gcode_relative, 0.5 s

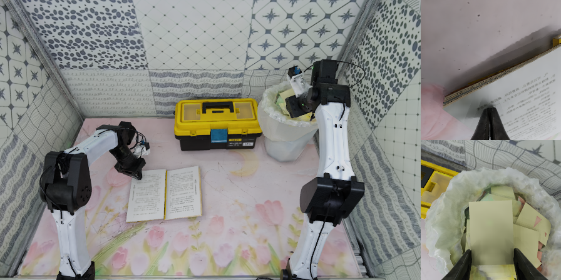R 510 -356 308, 67 3 -74, 28 -94 21, 49. L 394 219 32, -10 -20 -97, -35 -91 22, 0. Camera -111 -64 884, 63 0 -78, 0 -100 0

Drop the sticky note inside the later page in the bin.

T1 G91 G1 X8.5 Y-18.3 Z-3.4 A1.2 B-1.1 C-1.1 S38.5
